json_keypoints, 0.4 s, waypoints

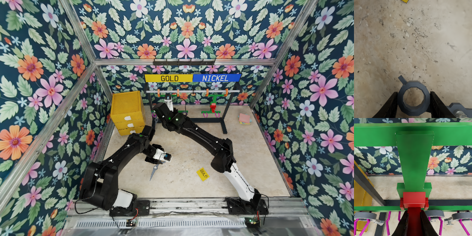R 472 105 251, 90 0 -43, 0 -100 -1, 16. L 225 145 99, -3 -50 -86, -91 38 -18, 39. Camera -117 68 886, 63 -1 -77, -1 -100 0
{"right": {"points": [363.7, 104.7, 302.5, 471.9, 122.9, 250.7, 471.9, 87.2, 250.4]}, "left": {"points": [228.7, 205.8, 202.9, 197.7, 156.7, 93.7, 251.6, 134.2, 104.7]}}

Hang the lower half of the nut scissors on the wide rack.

{"right": {"points": [365.0, 105.2, 300.9, 472.9, 117.2, 248.4, 473.0, 94.8, 248.4]}, "left": {"points": [202.2, 253.1, 236.3, 223.6, 186.2, 136.1, 261.8, 175.2, 163.0]}}
